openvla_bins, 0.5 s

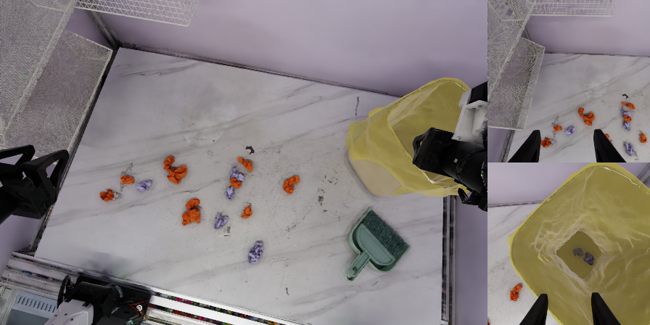R 352 -32 495, 17 -30 94, 96 27 -8, 41. L -301 -11 398, 13 -61 78, 99 16 -4, 46. Camera 770, 0 -26 -97

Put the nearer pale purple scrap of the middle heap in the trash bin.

72 139 141 123 124 131 115 128 128 128 128 128 128 128
